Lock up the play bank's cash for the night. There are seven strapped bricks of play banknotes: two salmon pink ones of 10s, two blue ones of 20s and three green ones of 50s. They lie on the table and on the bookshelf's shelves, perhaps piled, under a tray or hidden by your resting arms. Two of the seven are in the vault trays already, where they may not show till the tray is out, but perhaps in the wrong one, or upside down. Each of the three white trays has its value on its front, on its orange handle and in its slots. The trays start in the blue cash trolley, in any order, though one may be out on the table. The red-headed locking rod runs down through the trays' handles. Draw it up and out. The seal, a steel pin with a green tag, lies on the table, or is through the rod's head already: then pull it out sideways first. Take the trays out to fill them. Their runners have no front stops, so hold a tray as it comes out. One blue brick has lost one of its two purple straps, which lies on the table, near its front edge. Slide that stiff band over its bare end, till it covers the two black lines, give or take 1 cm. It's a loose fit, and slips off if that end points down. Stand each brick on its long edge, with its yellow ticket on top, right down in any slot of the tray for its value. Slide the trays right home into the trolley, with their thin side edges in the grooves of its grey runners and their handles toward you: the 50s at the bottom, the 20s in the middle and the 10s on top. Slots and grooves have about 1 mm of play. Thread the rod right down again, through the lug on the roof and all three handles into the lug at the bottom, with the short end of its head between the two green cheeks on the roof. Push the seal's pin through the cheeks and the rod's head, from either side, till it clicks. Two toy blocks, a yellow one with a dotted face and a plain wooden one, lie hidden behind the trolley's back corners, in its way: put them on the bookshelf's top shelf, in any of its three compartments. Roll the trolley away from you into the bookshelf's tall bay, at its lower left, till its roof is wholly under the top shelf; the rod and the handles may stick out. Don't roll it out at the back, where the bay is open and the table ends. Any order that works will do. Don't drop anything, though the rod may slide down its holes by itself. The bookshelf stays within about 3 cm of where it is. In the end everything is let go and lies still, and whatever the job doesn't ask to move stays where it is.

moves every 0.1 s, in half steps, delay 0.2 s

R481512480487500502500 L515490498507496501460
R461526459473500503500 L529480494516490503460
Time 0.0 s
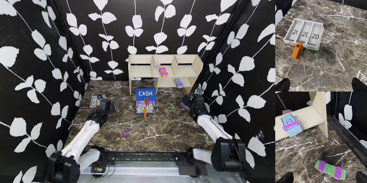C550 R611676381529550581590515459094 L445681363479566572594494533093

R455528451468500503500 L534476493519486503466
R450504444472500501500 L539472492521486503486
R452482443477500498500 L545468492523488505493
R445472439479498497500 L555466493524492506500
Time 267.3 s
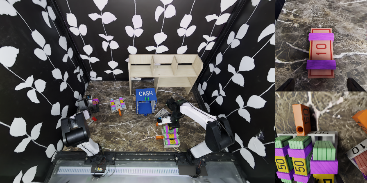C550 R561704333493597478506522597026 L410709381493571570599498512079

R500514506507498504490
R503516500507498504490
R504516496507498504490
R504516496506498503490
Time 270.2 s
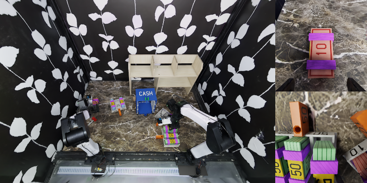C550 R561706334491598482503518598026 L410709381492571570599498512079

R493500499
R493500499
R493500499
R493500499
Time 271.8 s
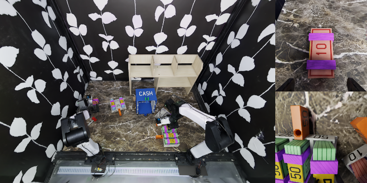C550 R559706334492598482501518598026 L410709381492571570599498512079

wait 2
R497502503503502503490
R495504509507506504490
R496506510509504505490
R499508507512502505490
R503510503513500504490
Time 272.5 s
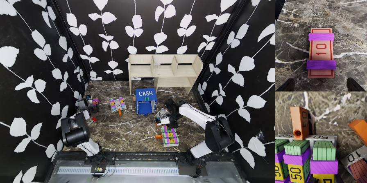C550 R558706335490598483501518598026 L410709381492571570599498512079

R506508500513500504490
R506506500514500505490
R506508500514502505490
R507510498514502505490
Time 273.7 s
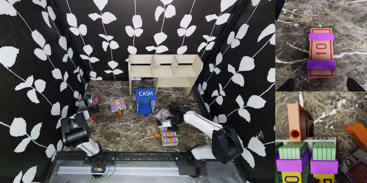C550 R558709334480598497499503600026 L410709381492571570599498512079

R515506487
R513506485
R513506485
R513506485
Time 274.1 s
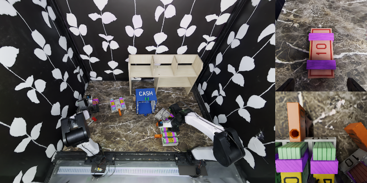C550 R559709334477597500499500600026 L410709381492571570599498512079

R515506487
R514504488
R509504490
R508504491
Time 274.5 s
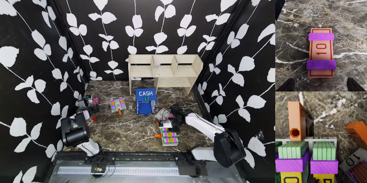C550 R559709333477597500500500600026 L410709381492571570599498512079

R507504493
R507502493
R505502494
R505502494
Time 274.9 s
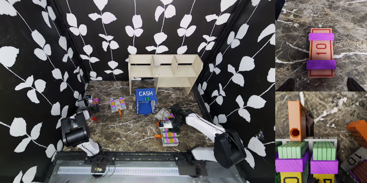C550 R559709333477597500500500600026 L410709381492571570599498512079

R506502497
R504502498
hold
hold
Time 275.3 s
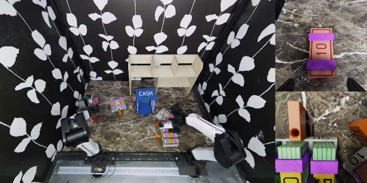C550 R560710332477597499500501600026 L410709381492571570599498512079

hold
R501500501500500500514 L495508517501498501500
R501500501500500500507 L492516533506498503500
R500500503500500500505 L492528544503498503500
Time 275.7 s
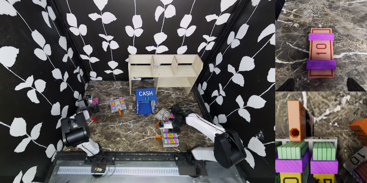C550 R560710332478597499500501600027 L410710382492571570599498513079

R496500507 L493528550
R501484499499500501500 L495514547504500501500
R505472488496498499500 L498504538
R508468485493498499500 L500498527
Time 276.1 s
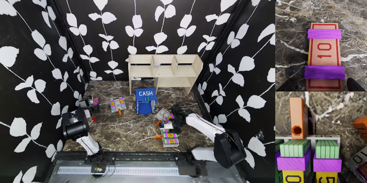C550 R561710331479598497500503600033 L409717385492573568599498514079

R503462494497498500500 L501494520
R500464500 L502494518
R497466506501500501500 L502492515
R496466510503500503500 L504494514
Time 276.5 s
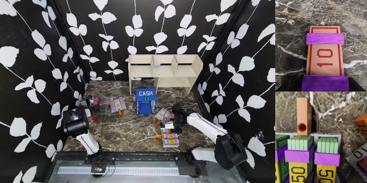C550 R562707330480598496499504600033 L408718387492572569599498514079

R494468513504502504500 L504492514
R494468519507502504500 L504492514
R493470520509502505500 L501494511
R493472520509502505500 L499496507
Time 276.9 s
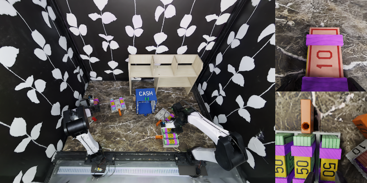C550 R562704330480598495499505600033 L409718388492571569599499514079

R492476517509500505500
R491480516506500505500
R491482516506500505500
R491484516506500505500
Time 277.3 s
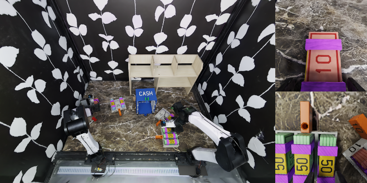C550 R562702330480598496500504600033 L409718389491571570599498514079

R491484516506500505500
R491484516506500505500
R491488513504500504500
R493492507
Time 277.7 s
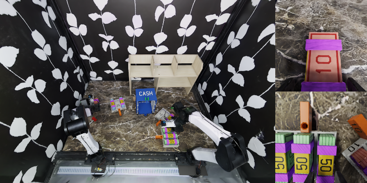C550 R562701331480598497500503600033 L408718389491571570599498514079

R494498503
R494498500
R494500500
R496500502
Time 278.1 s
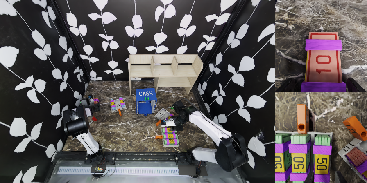C550 R562700332479598499500501600033 L408717389491571570599498514079

hold
L501500499499500499460
L500500500499500499460
L500500500499500499476
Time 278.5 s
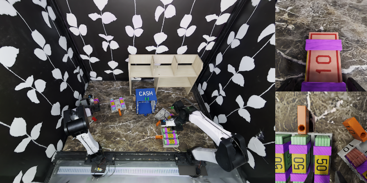C550 R562700332478598499500501600033 L408718389491571570599498514079

L501502499499500499485
L501502499499500499485
L501502499499500499485
hold
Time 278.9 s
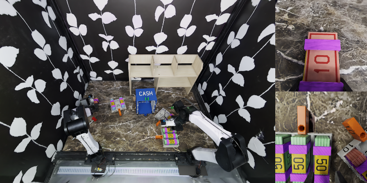C550 R562700332478598499500501600033 L408717389491571570599498514051

hold
hold
hold
R499498499493516499528
R494496497487532499528
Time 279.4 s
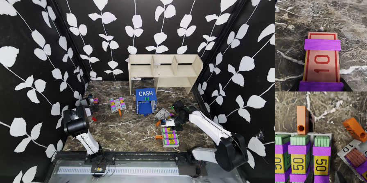C550 R561700332478598499500501600033 L408717389492571570599498514051

R490492499480546498515
R489490498476552497500
R487490496473554497500
R486492495471556496500
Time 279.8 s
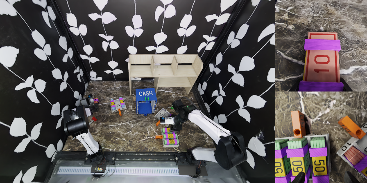C550 R561699334478597497514506599060 L408717389492571570599498514051

R487492494471558496500 L504474496500502503490
R486490495471558496500 L507446493499504507490
R486490495470558497500 L523432478502514521490
R486490495470558497500 L535422470510522536490
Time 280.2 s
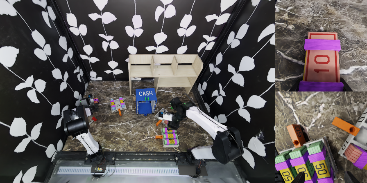C550 R559698336477597492539517591060 L409717389492572569599498514051

R486490495470556497500 L546426461515528546490
R486490495471554496500 L554444449514530550490
R488492492479540497500 L534458466511522542490
R488494492479540497500 L532450470515522543490
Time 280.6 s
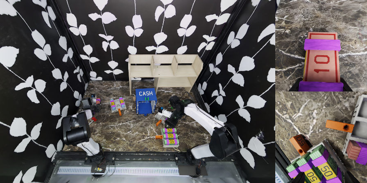C550 R557697338475596487562526574060 L416710383491571570600510503051

R490492493477542495500 L535442473518524546490
R491494495481534497500 L526448475519518539490
R490494496479536497500 L533448473518520540490
R488494495477540495500 L535452467516522542490
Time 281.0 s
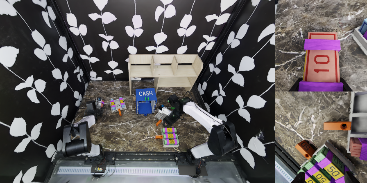C550 R556696339472595484575532558061 L425706375489568573596526489051

R490494496481532497500 L525460469513516536490
R490492496481536497500 L532458464513520536490
R490492496479540497500 L535460459512520540490
R490494496481532497500 L525470463509514535490
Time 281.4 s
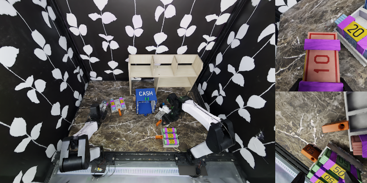C550 R555695340470593481584535542061 L433702370489562578588541479051

R489494498479536497500 L532466462510516536490
R489494498477542495500 L533464460512516540490
R486490501474548496500 L543460453515518546490
R486490501474552496500 L552454455518520549490
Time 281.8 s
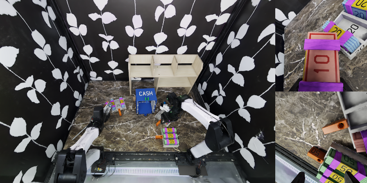C550 R554694341467592479589538524061 L440698364489558581578556471051

R486490501474552496500 L549456464519518547490
R486492501473552494500 L546460466521514546490
R490494499477538495500 L523470478517506535490
R490496499479538497500 L526472480519506533490
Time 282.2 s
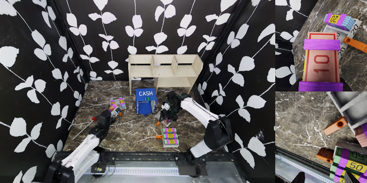C550 R552693342462590478592538497061 L454692357494549587558572463051

R490494499479540497500 L533472481519508533490
R493496499481534497500 L535474486517508529490
R492494503481534497500 L543474488518510527490
R490494505480536495500 L546470493521508524490
